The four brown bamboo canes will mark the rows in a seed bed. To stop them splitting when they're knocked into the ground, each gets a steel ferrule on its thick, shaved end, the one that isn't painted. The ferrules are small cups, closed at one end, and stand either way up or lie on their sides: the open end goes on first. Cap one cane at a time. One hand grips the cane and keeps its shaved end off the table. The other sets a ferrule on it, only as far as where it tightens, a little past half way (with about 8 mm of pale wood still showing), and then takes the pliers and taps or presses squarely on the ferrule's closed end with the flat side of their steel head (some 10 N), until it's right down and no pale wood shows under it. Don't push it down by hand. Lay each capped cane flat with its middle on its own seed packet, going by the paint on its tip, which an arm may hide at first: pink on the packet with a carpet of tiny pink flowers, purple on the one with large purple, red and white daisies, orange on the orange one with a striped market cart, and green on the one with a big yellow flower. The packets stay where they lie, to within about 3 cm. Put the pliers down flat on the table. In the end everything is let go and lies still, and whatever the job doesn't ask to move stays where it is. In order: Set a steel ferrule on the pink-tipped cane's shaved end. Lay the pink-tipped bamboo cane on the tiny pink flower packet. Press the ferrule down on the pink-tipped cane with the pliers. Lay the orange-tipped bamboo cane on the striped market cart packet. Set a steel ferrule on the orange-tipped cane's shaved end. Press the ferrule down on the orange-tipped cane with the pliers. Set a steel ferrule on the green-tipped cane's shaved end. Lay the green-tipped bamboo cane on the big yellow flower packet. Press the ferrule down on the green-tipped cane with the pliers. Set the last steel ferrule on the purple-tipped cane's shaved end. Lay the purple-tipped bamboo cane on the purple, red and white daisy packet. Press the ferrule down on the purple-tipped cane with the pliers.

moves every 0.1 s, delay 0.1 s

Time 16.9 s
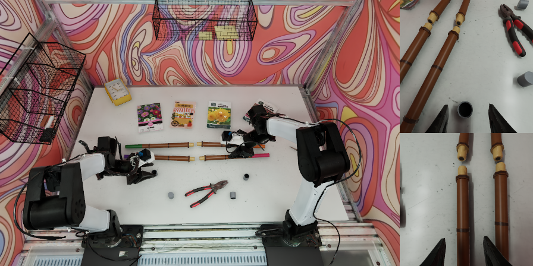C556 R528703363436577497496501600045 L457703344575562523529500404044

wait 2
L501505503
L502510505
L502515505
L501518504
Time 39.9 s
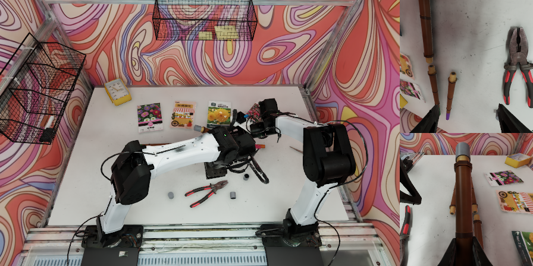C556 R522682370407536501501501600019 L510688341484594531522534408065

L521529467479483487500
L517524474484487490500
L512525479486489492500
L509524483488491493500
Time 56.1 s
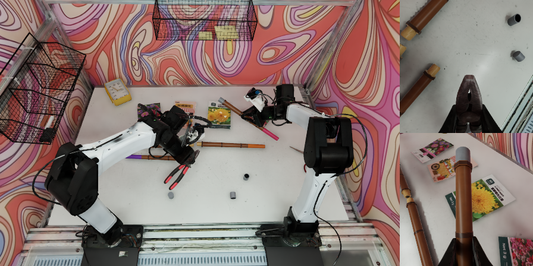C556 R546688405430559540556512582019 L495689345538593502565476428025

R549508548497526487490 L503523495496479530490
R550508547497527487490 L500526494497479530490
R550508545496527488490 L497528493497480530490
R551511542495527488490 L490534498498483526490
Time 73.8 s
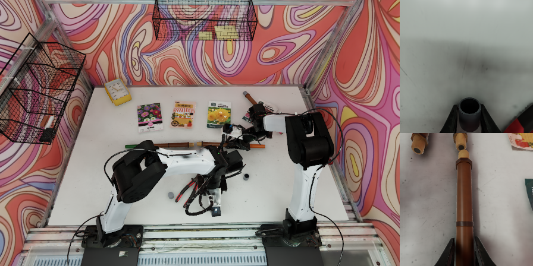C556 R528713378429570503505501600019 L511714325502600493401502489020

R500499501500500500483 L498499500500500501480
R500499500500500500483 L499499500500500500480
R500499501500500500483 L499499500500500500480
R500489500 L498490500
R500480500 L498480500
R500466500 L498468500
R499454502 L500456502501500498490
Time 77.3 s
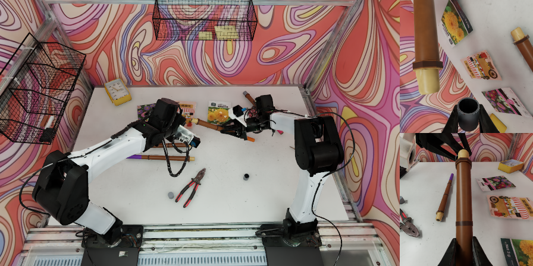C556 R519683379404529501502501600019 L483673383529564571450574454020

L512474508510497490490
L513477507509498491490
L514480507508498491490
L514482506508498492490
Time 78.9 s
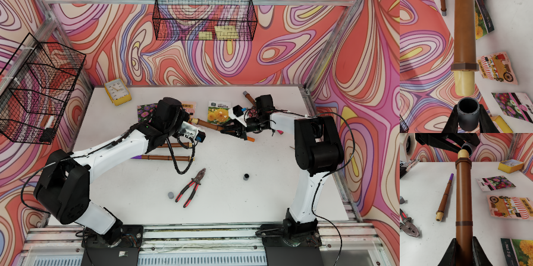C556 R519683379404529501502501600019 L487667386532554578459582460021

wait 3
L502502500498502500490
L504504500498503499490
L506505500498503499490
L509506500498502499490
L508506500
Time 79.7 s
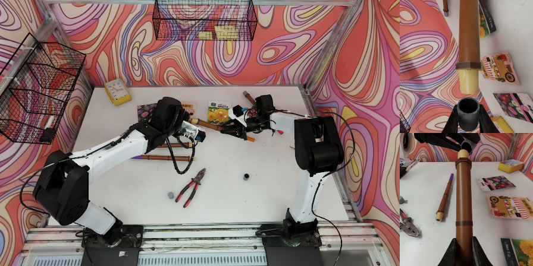C556 R519683379404529501502501600019 L487667386533554578459582460021

L509506500
L508506500
L507506501
L505506502
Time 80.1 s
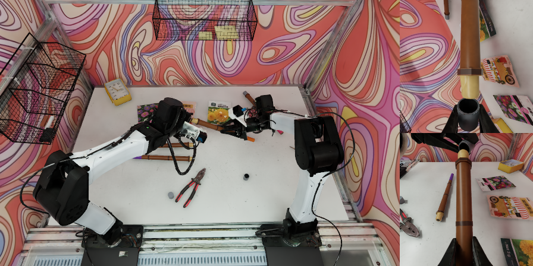C556 R519683379404529501502501600019 L489667385535554577459582461021

L503506503
L503506504
L503506504
L502505503
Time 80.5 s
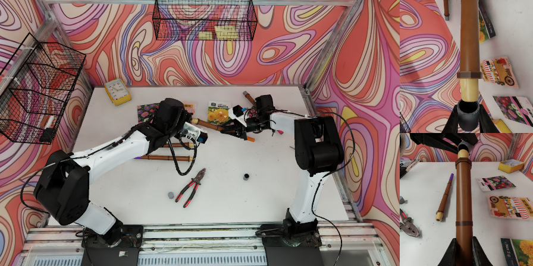C556 R519683379404529501502501600019 L489668385534555576459582460021

L502501503
L501497502
L501498501
hold
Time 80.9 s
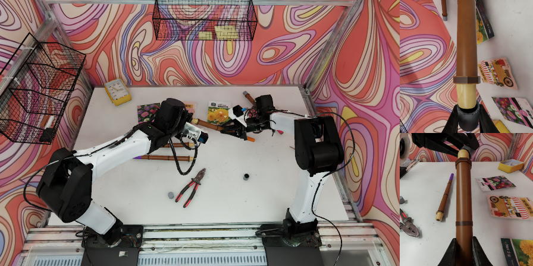C556 R519683379404529501502501600019 L490668386534555576459582460021

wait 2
L501500498
L501500496
L502499495
L501499494501499501490
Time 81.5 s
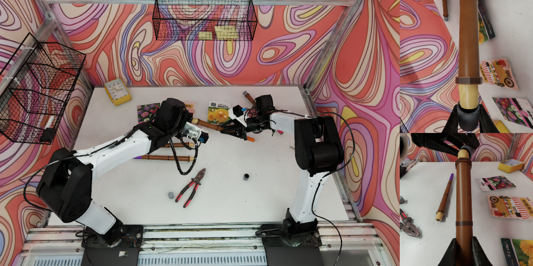C556 R519683379404529501502502600019 L491668385535555576459582460021

L500498494503493503490
L500498493505489505490
L500498493507485507490
L499500495509482508490
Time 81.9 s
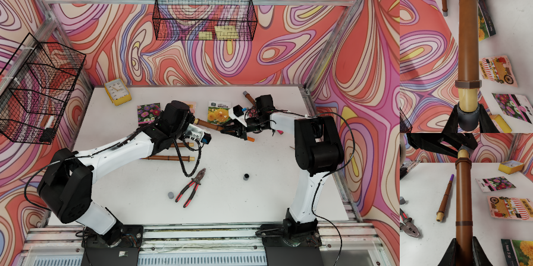C556 R519682379404528500501501600019 L491667384525552581459582460021

R501502501 L499501497509481509490
R500501502 L499501497510480509490
L500501498510480509490
L500501499510480508490
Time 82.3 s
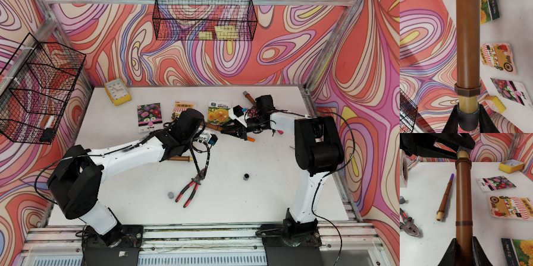C556 R519683379404529501502501600019 L491668383503545589458582460021

L501501499507486505490
L500500499504492503490
R500498500 L498498499502496501490
R500498500 L499498499
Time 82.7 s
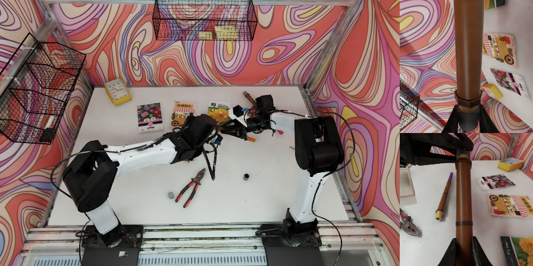C556 R519684380405530502502502600019 L492669383493541591459582460021

R500498500 L499498499
R499498500 L499498499
R499498500 L499498498
L499499499
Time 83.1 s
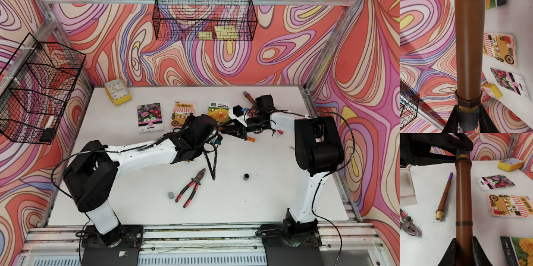C556 R519683380405530502502502600019 L492668383492540591459582460021

hold
hold
hold
L499500499500500501536
L499500499500500501536
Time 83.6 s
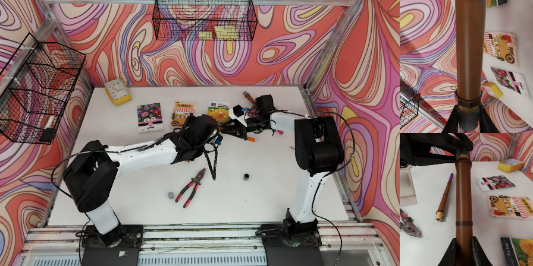C556 R519683380404529501502502600019 L492668383492540591459582461026

L498500499500500501529
L497500499
L494497496499499500500
L490494492498498499500
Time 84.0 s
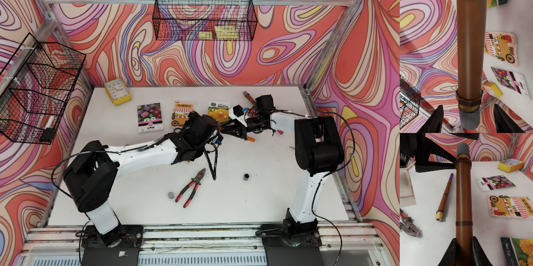C556 R519683380404529501502502600019 L492668383491539591459582461055

L486489486496496498500
L482482482496494496500
L484482479495491493510
L485489477493488491510
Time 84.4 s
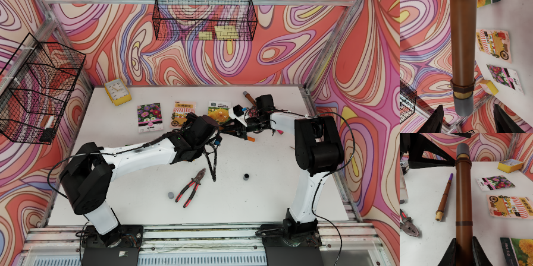C556 R519683380404529501502502600019 L489665379489543590463582456060

L489504477489486490506
L491516476487484490500
L493525476485482490500
L495533475482481490500
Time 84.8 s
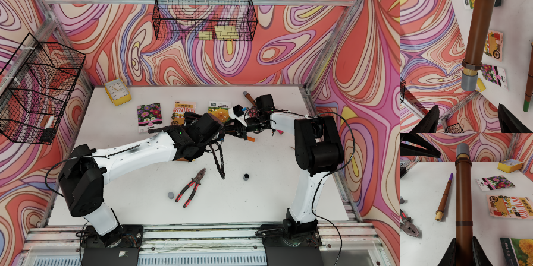C556 R519683380404529501502502600019 L490663374484551585481582447066

L495536474481480490500
L494534472481479489500
L494533471481479489500
L495533470480480489500
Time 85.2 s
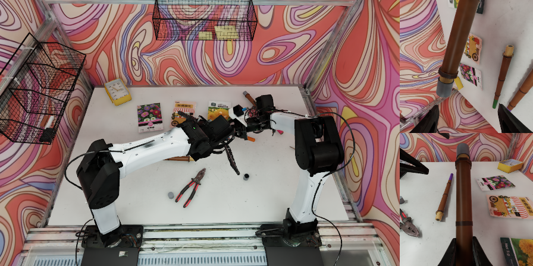C556 R519683380404529501502502600019 L492671368477565573503575434066

L495532470480480489500
L495531470480480489500
L496530469480479489500
L497530468480479489500
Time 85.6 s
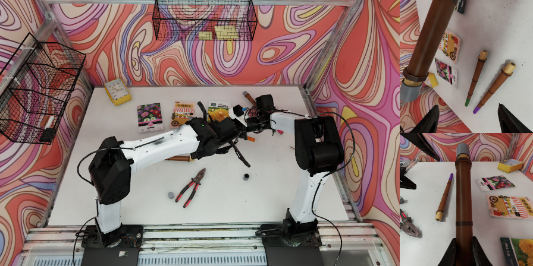C556 R519683380404529501502502600019 L494678362476578558526563427066

L498530468480480489500
L498530468480480489500
L499529468480480489500
L500528469480480489500
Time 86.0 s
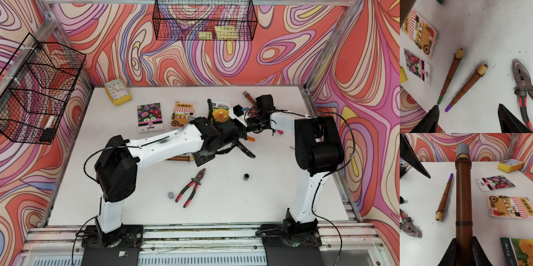C556 R519683380404529501502502600019 L497685355479588542548547426066

L500528469479480489500
L500529469479480489500
L498530469479480490500
L497532469479479490500
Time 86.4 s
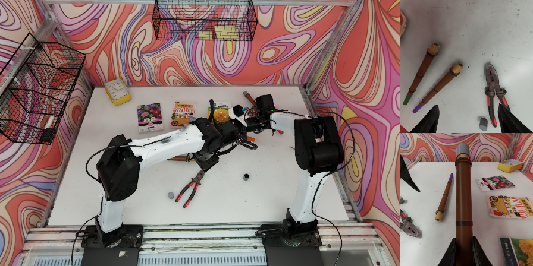C556 R519683380404529501502502600019 L500690348486596526567528431066

L498533473480481491500
L498532478483484492500
L498529482486487493500
L497525485488490495500
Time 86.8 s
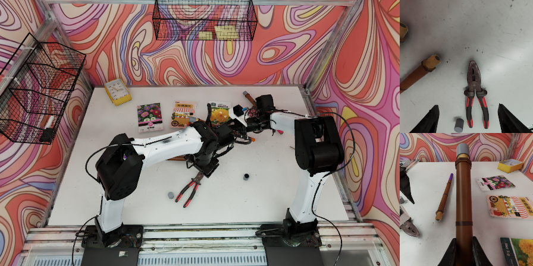C556 R519683380404529501502502600019 L501698342494599511579512440066

L496521488490493497500
L495518491492495498500
L493519492492496500500
L491520492492497501500
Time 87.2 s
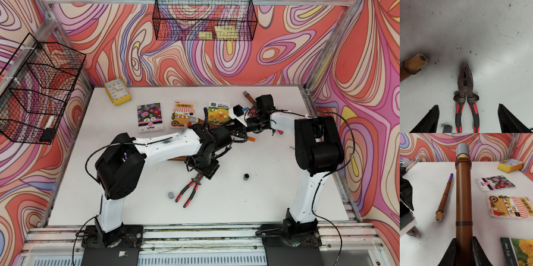C556 R519683380404529501502502600019 L503701341499600507583505445066

L490520492493497501500
L489520491493497502500
L489516491493498502500
L490513492494499502500
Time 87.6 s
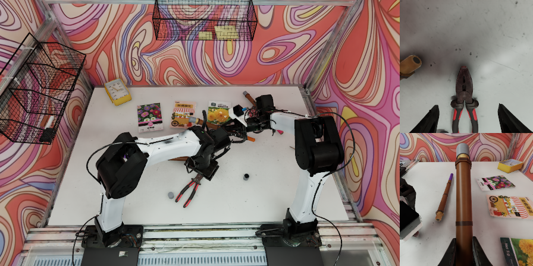C556 R519683380404529501502502600019 L503704341500600506585503447066

L489511492494499503500
L488511492494500503500
L488510492494500504500
L488510492494500504500
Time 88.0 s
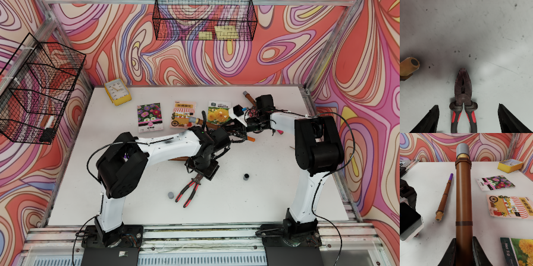C556 R519683380404529501502502600019 L503704341501600505585502447066

L489509492495500504500
L491506492496500503500
L494502495497501502500
L497500498
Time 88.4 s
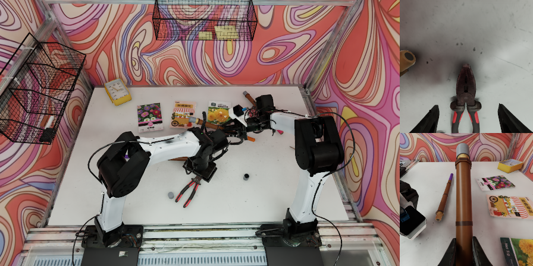C556 R519683380404529501502502600019 L501707339498600501585502448066

hold
hold
hold
hold
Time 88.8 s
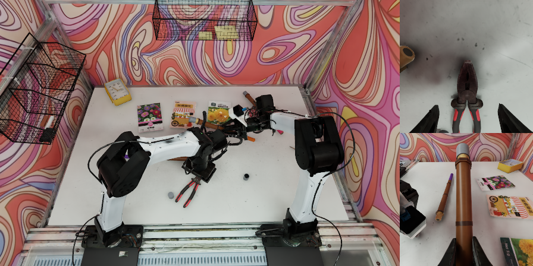C556 R519683380404529501502502600019 L500707339497600500585502447066

hold
hold
L502499501
hold
hold
L502499501
L502498501
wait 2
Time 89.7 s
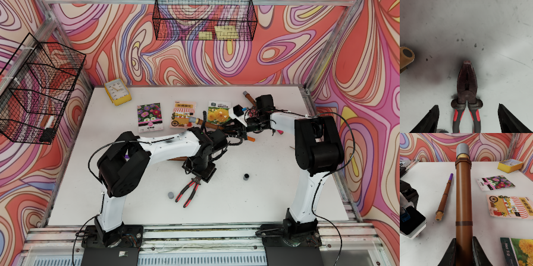C556 R519683380404529501502502600019 L501707339498600500585502447066

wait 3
L499506499
L498511500501501500500
L497514500
L497514500
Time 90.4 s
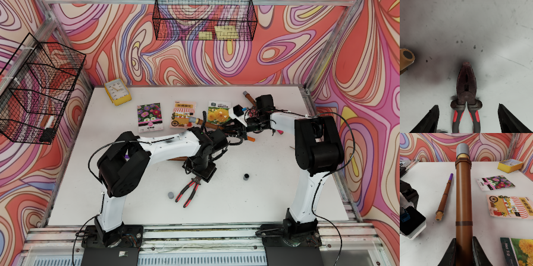C556 R519683380404529501502502600019 L500708339498600500585502447066

L498514500
L500513501
L499514500
L499515500
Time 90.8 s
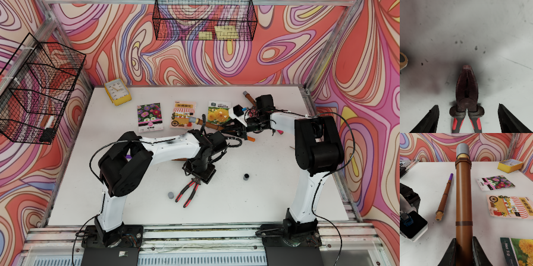C556 R519683380404529502502502600019 L500710339498600500585502447066

L498513500
L499510500
L499507500
L498506500
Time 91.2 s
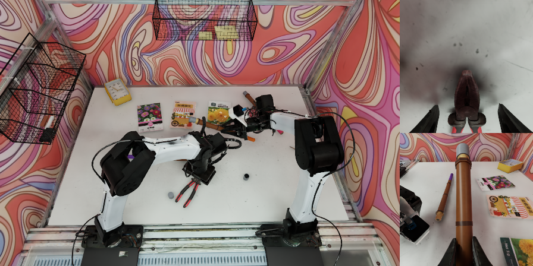C556 R519683380404529502502502600019 L501712339498600501585502447066

L498506500
L497506499
L498504499
L499502500
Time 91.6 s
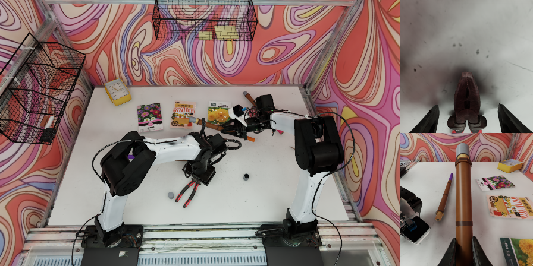C556 R519683380404529502502502600019 L500714339498600500584502446066

hold
hold
hold
hold
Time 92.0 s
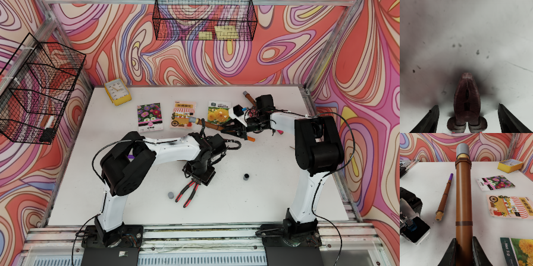C556 R519683380404529502502502600019 L500714339498600501584502446066

L499500500500500500460
L499500500500500500460
L499500500500500500460
L499500500500500500473
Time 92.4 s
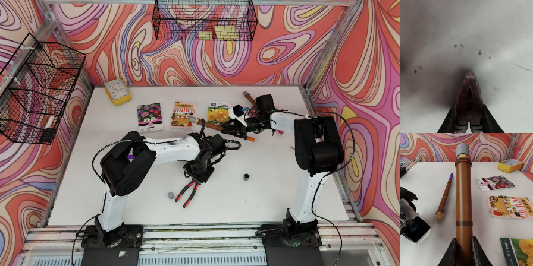C556 R519683380404529502502502600019 L500714339498600501584502446025

L500500499499500500476
L499500499499500500476
L499500499499500500476
L499490499
L499480499
L498466500
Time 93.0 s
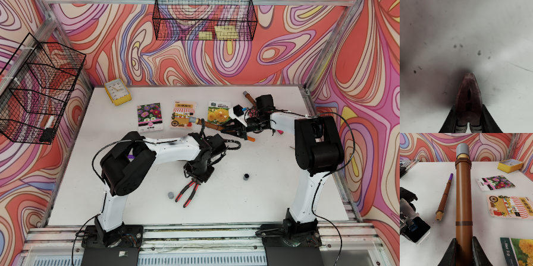C556 R519683380404529502502502600019 L500714339498600501584502446025

L498452500500500499490
L495444505501500493490
L489440508501500488490
L478444511501501482490
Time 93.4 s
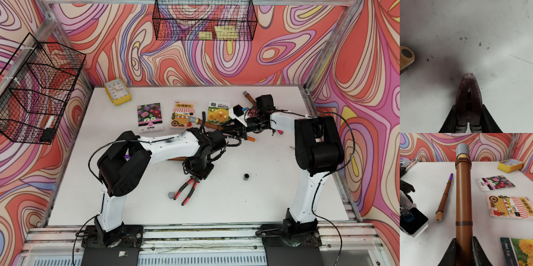C556 R519683380404529502502502600019 L498704341500600500584500446025

L472453511500502479490
L469462510499503477490
L476465512499505474490
L484463517501506471490
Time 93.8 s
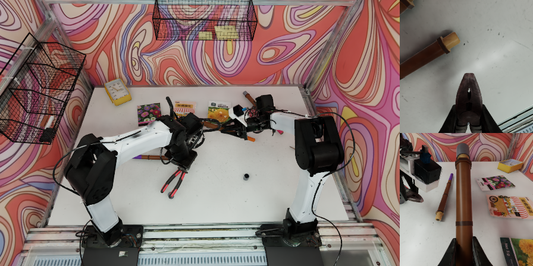C556 R519683380404529502502502600019 L484695345516599497585484450025

L489460519502507468490
L495458522502507467490
L499456523503508466490
L506454526503508465490
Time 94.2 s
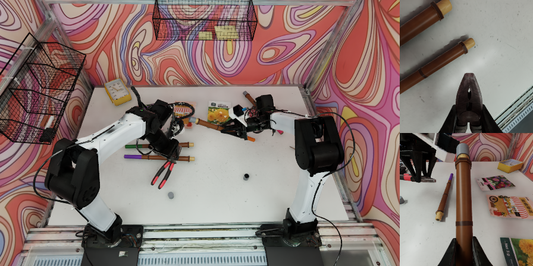C556 R519683380404529502502502600019 L476689352540592496579463451025

L512450529503508465490
L518450532503507465490
L520452531501507465490
L520452529500506465490
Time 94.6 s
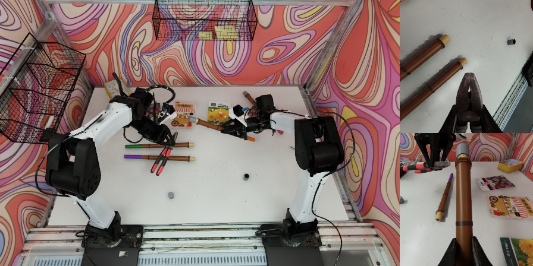C556 R519683380404529502502502600019 L476680363563578496565444449025

L520450530500506465490
L523455525501505468490
L525460518501504472490
L525465511500504477490
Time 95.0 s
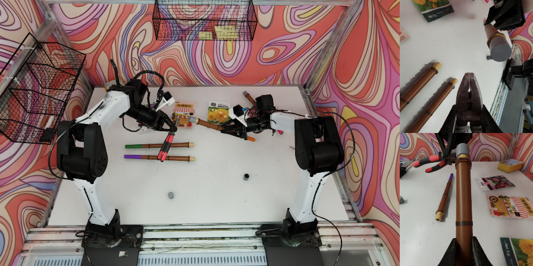C556 R519683380404529502502502600019 L479674373579561493549430448025

L522467509501503480490
L521471508502502484490
L520475504502502487490
L520478502502502488490
